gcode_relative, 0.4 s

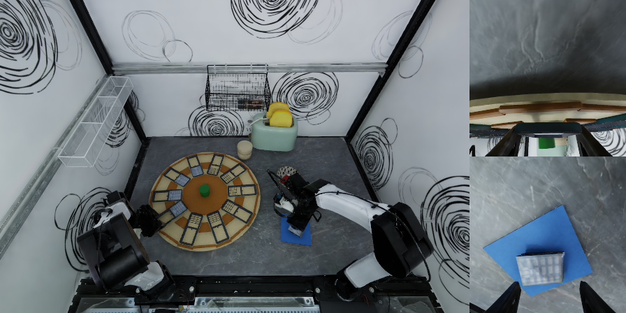R 230 -182 62, 5 -1 -100, 80 -59 4, 63. L 237 372 50, 36 -35 -86, 76 65 5, 54. Camera -123 66 885, 64 0 -77, 0 -100 0

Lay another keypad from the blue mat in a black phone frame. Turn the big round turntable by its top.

T1 G91 G1 X0.9 Y-0.8 Z-3.4 A0.0 B-0.1 C0.1 S62.9
T2 G91 G1 X1.0 Y0.9 Z0.0 A0.2 B-0.3 C0.0 S42.7
